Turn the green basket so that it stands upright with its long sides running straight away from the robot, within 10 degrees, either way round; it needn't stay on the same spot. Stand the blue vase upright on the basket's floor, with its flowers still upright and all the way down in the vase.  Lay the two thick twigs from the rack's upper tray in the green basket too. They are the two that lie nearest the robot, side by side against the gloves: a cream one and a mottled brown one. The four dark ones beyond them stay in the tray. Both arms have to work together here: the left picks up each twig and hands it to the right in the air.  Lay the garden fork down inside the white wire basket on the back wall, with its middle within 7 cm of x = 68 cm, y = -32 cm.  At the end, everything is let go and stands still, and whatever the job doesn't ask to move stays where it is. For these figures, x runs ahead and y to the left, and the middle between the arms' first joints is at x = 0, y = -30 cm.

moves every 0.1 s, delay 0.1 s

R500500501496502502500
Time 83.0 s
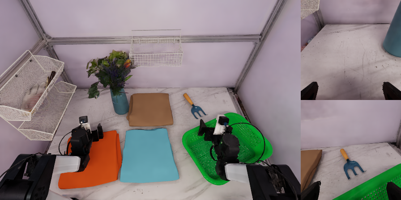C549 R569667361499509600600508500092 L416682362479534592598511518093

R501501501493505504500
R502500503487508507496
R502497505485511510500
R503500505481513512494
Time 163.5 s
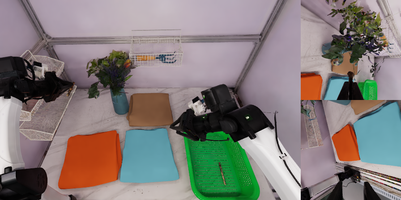C549 R515624325433567530566573483028 L419606364543557570568429516006

R480481514503504509500 L535446485519509492496
R478480514503505510506 L538447485519510491496
R469474513503505512506 L549452483517512488496
R460466514504506515500 L559455479516514484496
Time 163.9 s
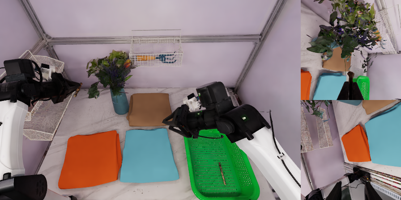C549 R508619326428561532558579482032 L426606363549554568563424515006

R469472515504506512500 L549451481517513487496
R470471517505507513500 L547449481518512486496
R467468517505508514500 L550448481518513484496
R460463516506507516500 L556453478516514482496
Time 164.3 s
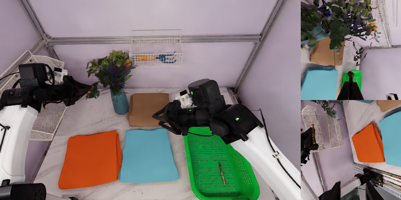C549 R499613327423553535550585481033 L437608361558550564555418514006

R469469515505506513500 L547449479517513485496
R482478515504506510500 L530444481518510489496
R485480514504506509500 L533444480518510487496
R480477512504506510500 L545449477517512484496
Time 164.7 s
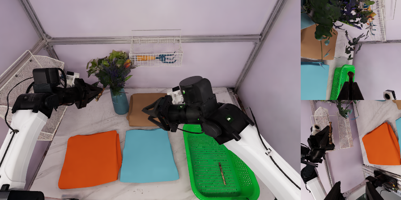C549 R492607329420545538542589482033 L446609360566546560548413514006

R476475511504505511500 L554452474516514482496
R480479511504504509500 L558450473515515480496
R487484511504504507500 L541445477517512483496
R492487510504504505500 L540444477517512482496
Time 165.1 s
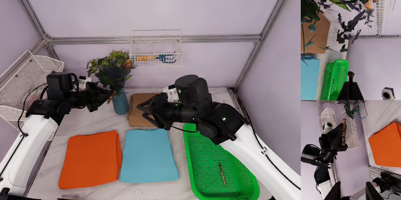C549 R488604330418541540536591482033 L458612357574540554539409515006

R493489508504503504500 L541443475517512481496
R493490507504502504500 L547446473516513479496
R493490507503502504500 L547446472516514479496
R494491506503502504500 L539443474517512480496
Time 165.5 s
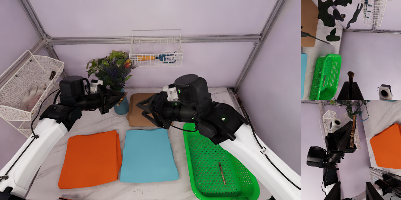C549 R487603331418539542535592482033 L469614356581533548529406515006

R496494505502501503500 L531440476517510482496
R498496502 L526441477517509484496
L522444477516509485496
L519448477515509486496
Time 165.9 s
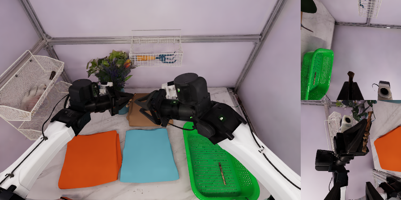C549 R486600332417535544531594484033 L477612354586524545520403514006

R500503500 L517451478515508487496
R500503500 L516452478515508488496
R500503500 L516454478514508489496
R500503500 L516454478514509489496
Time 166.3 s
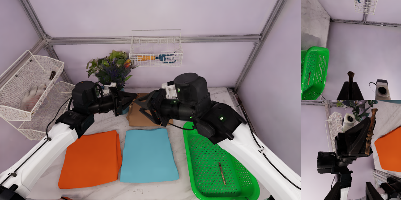C549 R486600333417535544531594484033 L481611353588520543515402514006

R500503500 L515455478514509489496
R500502500 L512456479514508490496
R500502500 L509456479514507491496
R500502500 L507455479514507491496
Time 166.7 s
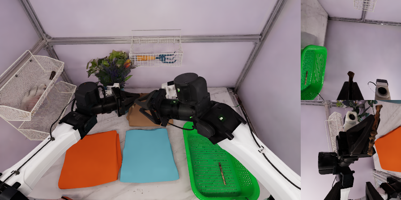C549 R486600333417535544531594484033 L483611353589518542513402514006

L506455479514507492496
L506456478514507492496
L506456478513507492496
L505458480513507493496
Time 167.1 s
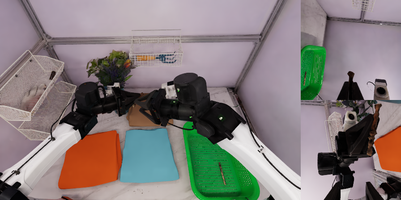C549 R486600333417535544531594484033 L484610353589516542512402513006

L503462482512506494496
L501470487510504495496
L501479493507502497496
L500488498504501498496
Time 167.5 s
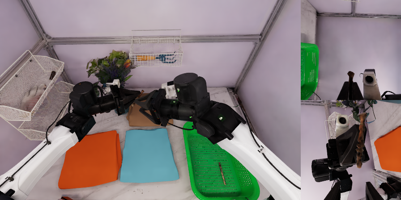C549 R486600333417535544531594484033 L484603348592508539507400504006

L500495500
L500498501
L500500502
L500500502
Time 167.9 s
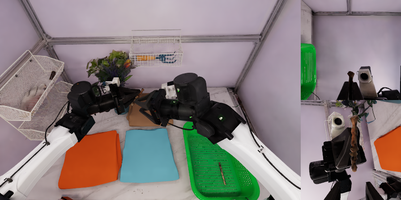C549 R486600333418535544532594484033 L484601347592505538505400501006

L500501502
L500502502
L500503502
L500504502
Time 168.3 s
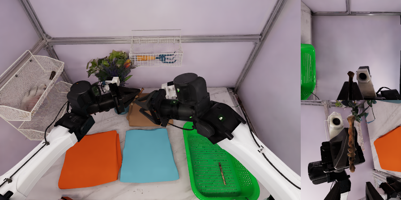C549 R486601333418536544532593484033 L484600347592505538505400501006

L500503502
L500503502
L500503502
R496502506 L500503501
R491504511 L500503501
R487505515 L500503501
R487501515 L500503501
R490493513503500502500 L500503501
R492488510504500503500
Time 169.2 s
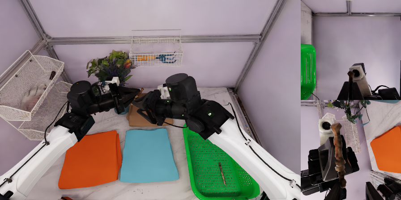C549 R482606336419540543535592480033 L484600348592505539505400501006

R494489508504500503500
R495491507504500503500
R495490507504500503500
R493491509504500503500
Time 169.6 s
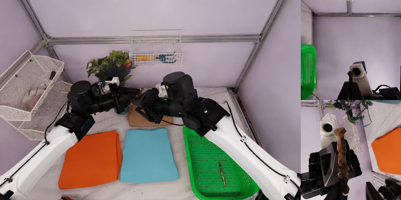C549 R481606338419539543534592481033 L484601348592506539505400502006

R492492510504500503500
R494491508504500503500
R497488506504500503500
R498486504504500503500
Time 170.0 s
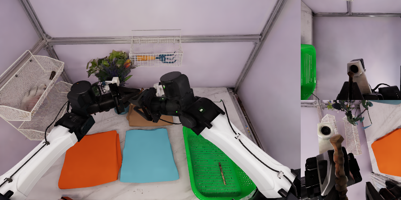C549 R479608340419540543535592480033 L484601348592506539505400502006

R499486503504500503492
R499486503504500503492
R499487503504500503484
R499489502503500502484
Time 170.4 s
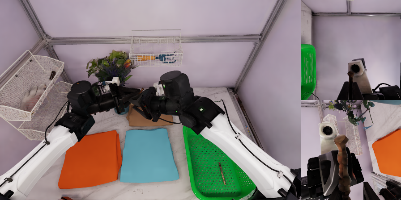C549 R479606340419539543534592481024 L484600348592505539505400501006

R499492501503500502486
R499496501502500501490
R500499501501500500493
R500499501500500501494
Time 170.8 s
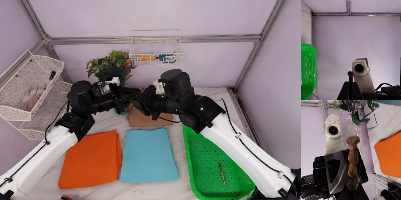C549 R479604341418537544533593484007 L484600348592505539505400501006

R500498500500500501495
R499499500500500501495
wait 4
L500502500500500501517
L500502500500500501517
L500501500500500500513
R501504499
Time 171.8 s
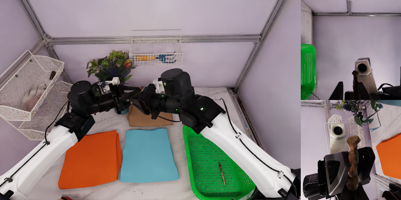C549 R478603341417535545531594485006 L484601348592506539505400501021

R501504499
R501504499
R501504499 L485501502500500501500
R501504499 L470501505
R501504499 L466501504501500501500
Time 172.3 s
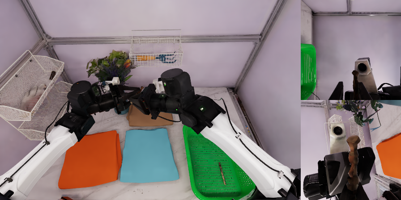C549 R478603341417535544531594485006 L483601348592506538506400501021

R511511496498499495494 L462504503505500506506
R521518493498498491494 L463504497510502511506
R524520491498497490494 L468501495511503512500
R532521487498496488494 L472498493512503513507
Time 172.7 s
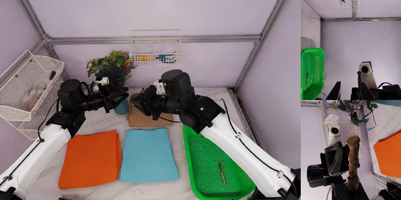C549 R480607341419539543535592483006 L471606353591512541512401501026

R537519483499495487494 L479494491514503513507
R542523480499494486494 L479494492515503514500
R534519482499494488494 L483495494512502511500
R533522482498494487494 L483496495512502511506
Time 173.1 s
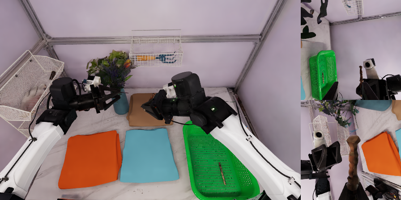C549 R490612339423548541545588482006 L463608352589519541524403492033

R534524481497493486494 L483499496512502512506
R540529480497493484494 L479501498513501514500
R533523481497494487494 L483499499510501511500
R533523479497493487494 L483502499510501511506
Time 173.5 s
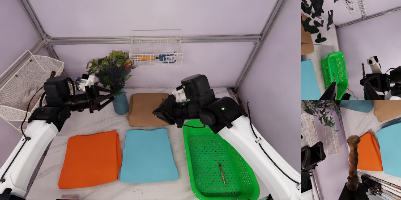C549 R500619337428558537555581481006 L458610352587525543535408482039

R534524478497492487494 L482503499510501512506
R541529478497493485494 L478504500511501514500
R533523479497494487494 L482500500510501511500
R532522477497493487494 L483502499510501511506
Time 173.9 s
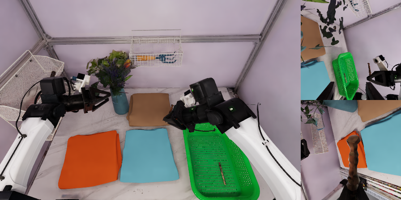C549 R510625334434567533565574482006 L452613352584531545545414475044

R533524477497493486494 L482504499511501512506
R540529477497493484494 L479505501512500514500
R533524479497494487494 L482502502510500511500
R532524478498494486494 L483503503511500512507
